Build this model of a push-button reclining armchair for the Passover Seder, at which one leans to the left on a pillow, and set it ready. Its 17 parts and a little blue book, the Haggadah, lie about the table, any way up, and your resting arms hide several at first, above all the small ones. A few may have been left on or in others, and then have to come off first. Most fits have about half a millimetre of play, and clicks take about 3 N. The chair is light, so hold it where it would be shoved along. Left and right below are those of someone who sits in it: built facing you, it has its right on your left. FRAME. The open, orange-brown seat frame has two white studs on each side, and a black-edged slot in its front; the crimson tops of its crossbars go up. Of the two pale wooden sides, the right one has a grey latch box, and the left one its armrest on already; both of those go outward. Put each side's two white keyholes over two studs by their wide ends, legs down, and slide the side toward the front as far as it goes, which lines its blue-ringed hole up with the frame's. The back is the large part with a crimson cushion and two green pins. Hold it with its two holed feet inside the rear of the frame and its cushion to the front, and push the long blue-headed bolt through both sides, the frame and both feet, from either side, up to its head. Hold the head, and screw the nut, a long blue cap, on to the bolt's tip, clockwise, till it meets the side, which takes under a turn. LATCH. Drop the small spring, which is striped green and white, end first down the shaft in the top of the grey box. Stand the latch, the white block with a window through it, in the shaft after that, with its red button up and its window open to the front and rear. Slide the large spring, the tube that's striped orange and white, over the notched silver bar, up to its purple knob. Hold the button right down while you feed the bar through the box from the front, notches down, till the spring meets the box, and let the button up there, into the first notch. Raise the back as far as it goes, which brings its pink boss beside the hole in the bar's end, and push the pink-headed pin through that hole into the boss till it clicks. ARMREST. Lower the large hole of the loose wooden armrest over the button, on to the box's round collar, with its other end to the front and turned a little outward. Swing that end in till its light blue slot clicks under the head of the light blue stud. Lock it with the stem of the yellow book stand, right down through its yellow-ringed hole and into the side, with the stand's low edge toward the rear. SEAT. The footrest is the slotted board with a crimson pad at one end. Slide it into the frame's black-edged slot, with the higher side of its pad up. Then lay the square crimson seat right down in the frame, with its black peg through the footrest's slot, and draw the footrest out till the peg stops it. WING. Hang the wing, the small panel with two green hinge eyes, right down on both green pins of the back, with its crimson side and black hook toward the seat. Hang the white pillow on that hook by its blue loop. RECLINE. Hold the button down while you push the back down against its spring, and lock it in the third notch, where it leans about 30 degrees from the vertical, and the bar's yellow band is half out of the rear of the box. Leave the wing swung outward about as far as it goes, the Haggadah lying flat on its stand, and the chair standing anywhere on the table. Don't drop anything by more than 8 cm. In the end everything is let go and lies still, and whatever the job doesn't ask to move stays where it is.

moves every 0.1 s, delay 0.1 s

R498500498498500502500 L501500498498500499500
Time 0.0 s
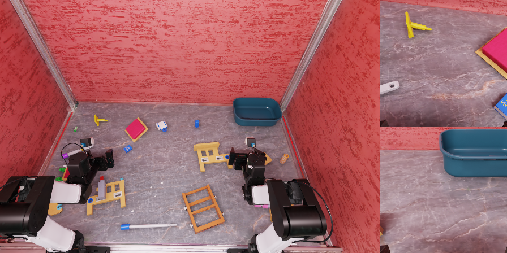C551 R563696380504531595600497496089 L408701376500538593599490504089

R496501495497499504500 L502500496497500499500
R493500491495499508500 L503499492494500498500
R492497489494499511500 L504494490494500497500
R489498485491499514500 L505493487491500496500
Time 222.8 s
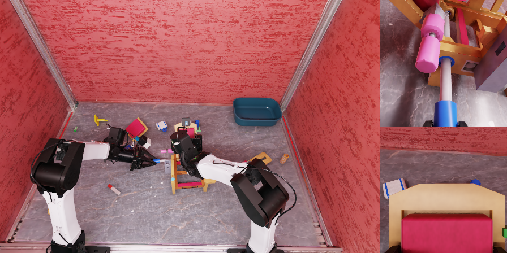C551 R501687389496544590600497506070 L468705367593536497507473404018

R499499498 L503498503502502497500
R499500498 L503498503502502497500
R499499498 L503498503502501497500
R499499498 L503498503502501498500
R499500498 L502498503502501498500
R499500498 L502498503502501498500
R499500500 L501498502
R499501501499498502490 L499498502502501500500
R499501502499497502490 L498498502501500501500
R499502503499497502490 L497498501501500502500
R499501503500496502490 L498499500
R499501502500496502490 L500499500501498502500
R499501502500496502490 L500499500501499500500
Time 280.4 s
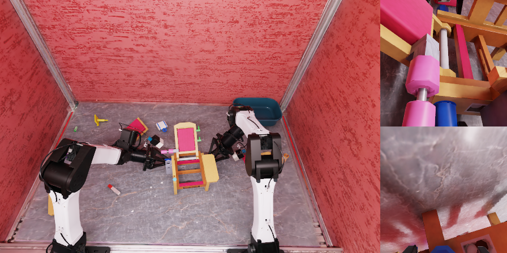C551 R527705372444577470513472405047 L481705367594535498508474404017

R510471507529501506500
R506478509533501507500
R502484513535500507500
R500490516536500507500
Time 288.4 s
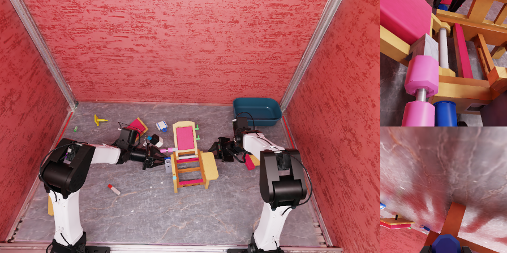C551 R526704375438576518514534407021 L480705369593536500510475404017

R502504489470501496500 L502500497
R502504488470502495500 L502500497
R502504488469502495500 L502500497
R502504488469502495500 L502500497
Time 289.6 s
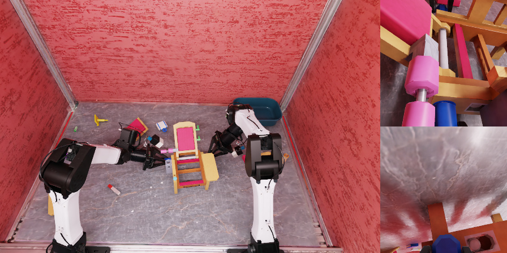C551 R526704374445579474515478404021 L481705368593536499508475404017

R500504494494503501500
R500504495495502501500
R500504495496501500500
R500504495497501500500
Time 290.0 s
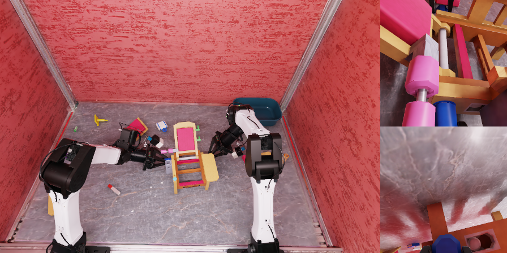C551 R526704374444578473513476404021 L481705368594535499508474404017

R500503496
R500503496
R500503496
R500503496
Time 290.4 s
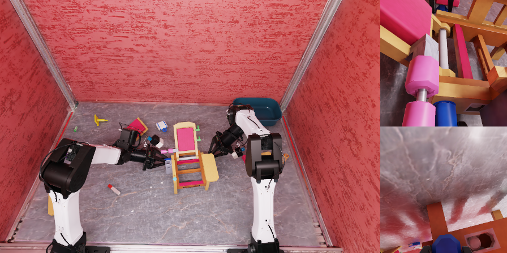C551 R526704374443577473513475404021 L481705368594535499508474404017

R500503496
R500503496
R500503496
R500504496
R500503496498500499518
R499503496498500499518
R500502498499499499512 L499500502
R502495504 L493500508501497501500
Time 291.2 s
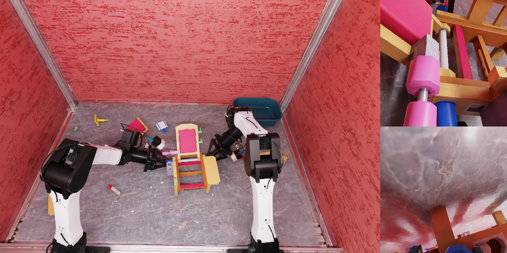C551 R525706372443576469513471405037 L482705366594535496506473404017

R503491507504500501500 L493500509501497501500
R503491507504500501500 L493500509501497501500
R505487509504499501505 L494500509501497501500
R506484510504499500505 L495500508
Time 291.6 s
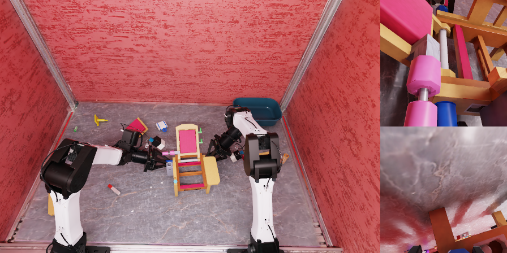C551 R525706372444576468513470406039 L482705366594535495505473404018

R510480509509499501510 L496500507
R513480507513500502507 L496500507
R514482503520500504506 L497500507
R512478502527499505500 L497500507
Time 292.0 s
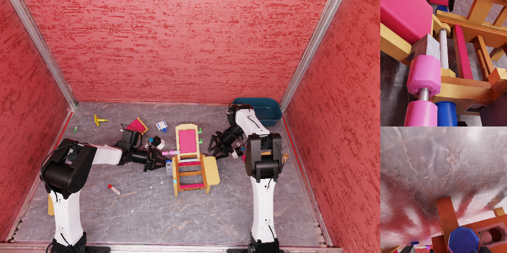C551 R527703373443577472513476404049 L482705366594535495505473404018

R507480504532499506500 L497500506
R502485510535499506500 L497500506
R500492512536499507500 L497500506
R500495514536499507500 L498500506
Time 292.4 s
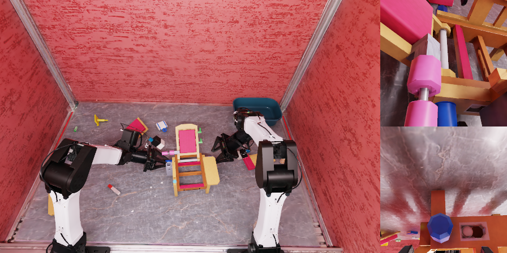C551 R529700369441580491514499401051 L482705366594535495506472404018

R500493516537499507500 L498500506
R499490518538499507500 L499500505
R499488519539499508500 L500500505
R499487519540499508500 L500500504
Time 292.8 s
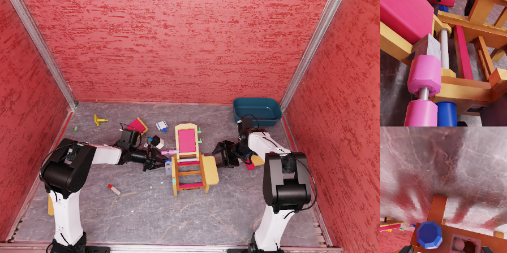C551 R530702367438578511513524404051 L481705366594535496506473404017

R499486519540499508500 L501500503
R499484519541499507500 L501500503
R498482520541499507500 L501500502
R499480521541499507500
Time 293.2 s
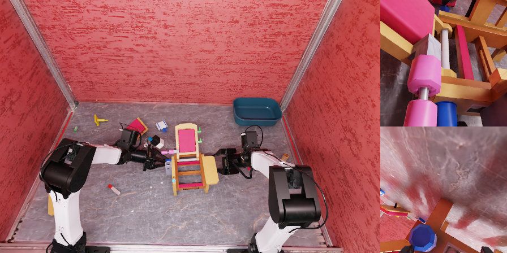C551 R530705366435569531512550414051 L481705367594535497507473404017

R499479520542499507500
R499478518542499507500
R499477516542500507500
R499476516542499507500
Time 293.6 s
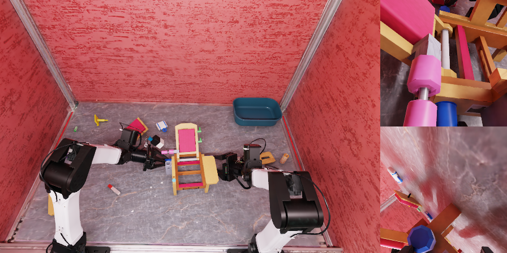C551 R530707366432555549510573432051 L481705367594535497507474404017

R499476517542499507500
R500475515543500507500
R500472513535500505500
R500470510526500504500 L500501498
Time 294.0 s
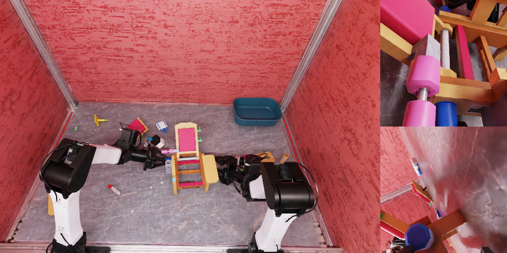C551 R530709368430536562506589455051 L481705368593535498508475403017

R500470509519500502500 L501500497
R500474506515500502500 L500501497
R501481504511500501500 L500501498
R501484502510500501500 L500501498
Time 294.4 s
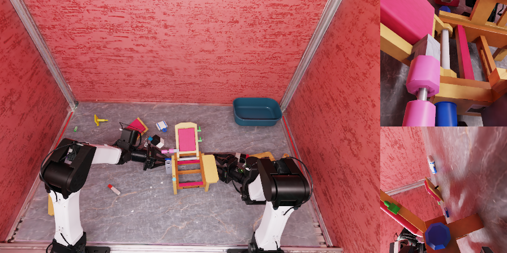C551 R530706370429528565505594466051 L481705368593535498508475403017

R501488501508500501500 L500501498
R501490501506500500500 L500501498
R500494501504500500500 L500500498
R500497501 L500501498
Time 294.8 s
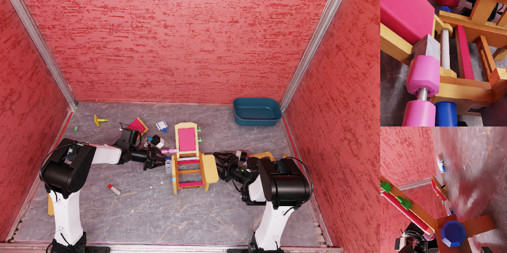C551 R530702370429523567504596472051 L481705368593535498508475403018

L500500498
L500500498
L500501498
L500501498
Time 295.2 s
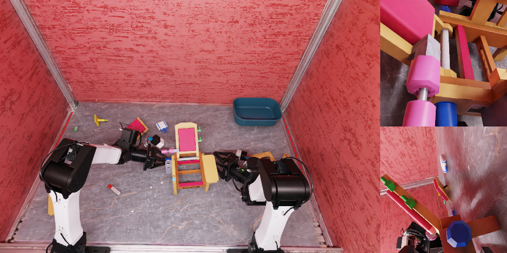C551 R530701371429521567504596474051 L481705368593536498508475403018

R498504500500502500500 L500500498
R495507500499504500500 L500501498
R493508503499504500500 L500500498
R492507506500503500500 L500500498
R494504508 L500501498
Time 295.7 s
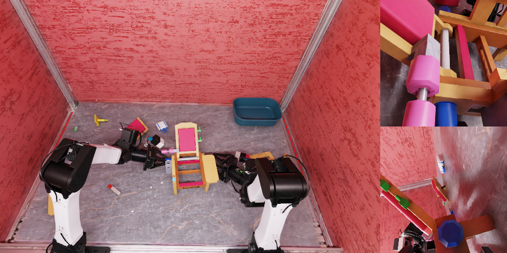C551 R529703370430522568504596473051 L481705368593536498508475404018

R496501509 L500501498
R495499510
R494499511
R494500509
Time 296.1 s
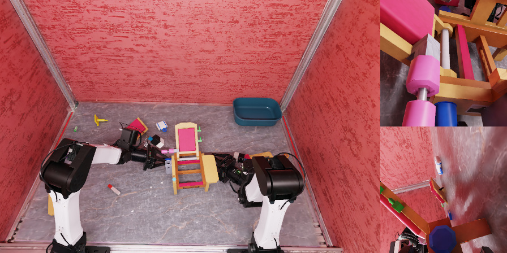C551 R528705371431522568504596473051 L481705368593536498508475404018

R496500508
R496499508
R497499507501502500464
R497499506500501500464
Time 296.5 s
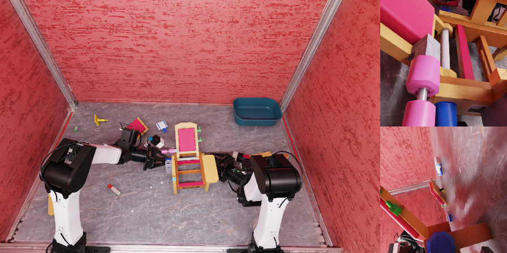C551 R527706372431522569504596473043 L481705368593536498508475404018

R498499505500501500480
R498503504499501500495
R498502504499501500495
R498502504499501500495
R498502503499501500505
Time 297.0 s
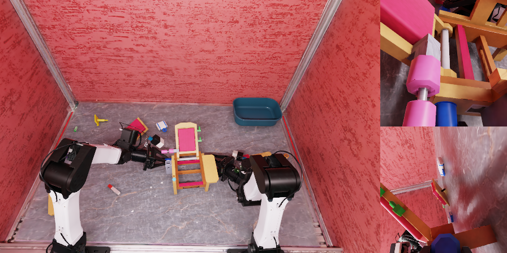C551 R526705373431521569504597475021 L481705368593536498508474404018

R499502503
R499502502 L502500498
R500502501 L501500498
R500502501
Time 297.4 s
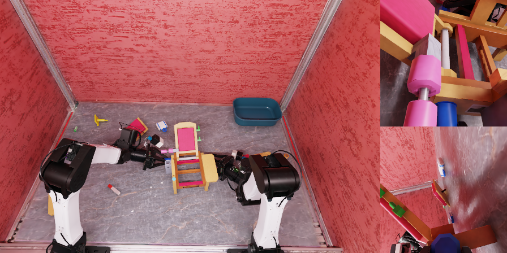C551 R526705373431521569503597474021 L481705368593536499509474404017

R501502501
R501502500
hold
hold
R501502500
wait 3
R500502500493501498500
R500502500487501497500
R500502500481501497500
R500503499479500496500
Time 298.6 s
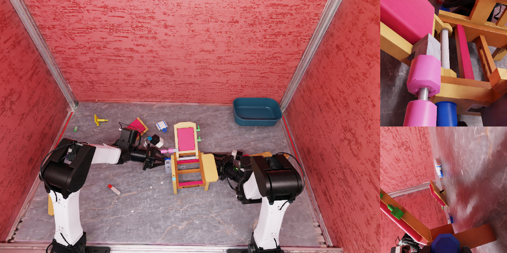C551 R526705374431526568504595468021 L481705368593535499509474404017

R500503499478500496500
R500503498478500496500
R500503497477500496500
R500503496477500496500
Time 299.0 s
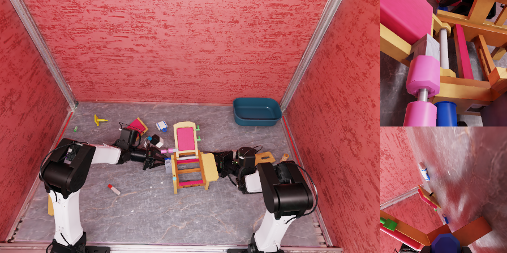C551 R526705374432541561506586450021 L481705368593536499509474404017

R501504495483500497500
R501504494489500498500 L501500498
R501503494494500499500 L501500498
R501503494496501500500 L501500498
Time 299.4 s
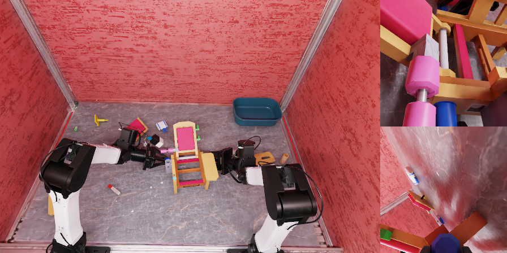C551 R526705375433550555508578438021 L480705368593536499509475404017

R501503495
R501503495
R501503495
R501503495
R501503495
R501503495
R501503494
R501503495
R501503495
R501502497492499499500
R501501499486498498500
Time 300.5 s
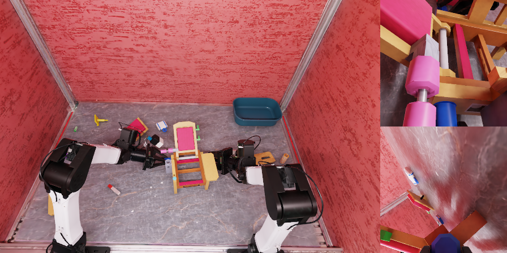C551 R526705375433551554508577437021 L480705368593536499509475404017

R501501500484498498500
R500502499481498497500
R499502498478499497500
R499502497475499496500
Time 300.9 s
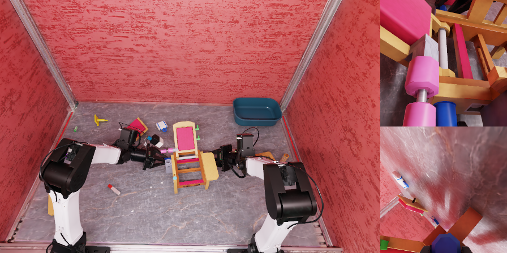C551 R525704375434561544512566426021 L480705368593536499509474404018

R499502495473500496500
R499502492471501496500
R500502491470502497500
R500503489469502497500 L501500498
